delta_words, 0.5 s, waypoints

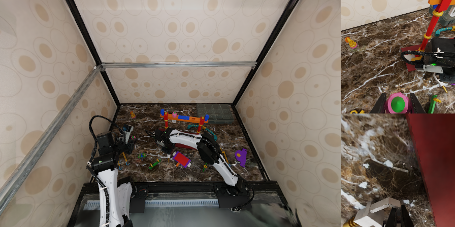R -3 870 383, 7 99 9, 51 -11 85, 3. L -213 635 345, 33 57 76, 92 1 -40, 27. Camera 897, 0 76 65, 100 0 0

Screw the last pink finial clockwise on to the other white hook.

R left 1 up 51 away 14 tipaway 15 cw 16 tipleft 10 close 3 L right 42 up 4 away 14 tipnear 13 cw 2 tipright 20 close 14
